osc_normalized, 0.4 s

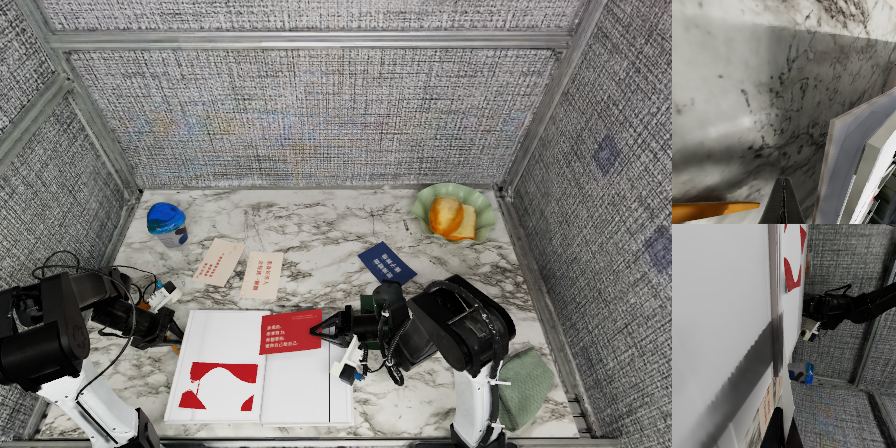R 246 -7 70, 3 98 -21, 0 21 98, 1. L 246 304 25, -2 -62 -79, 1 -79 62, 0. Camera -124 -53 888, 64 0 -77, 0 -100 0

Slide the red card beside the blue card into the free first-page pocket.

[-0.001, 0.019, -0.003, -0.001, -0.009, -0.002, 1.00, -0.001, -0.001, -0.001, -0.002, -0.001, -0.001, 1.00]
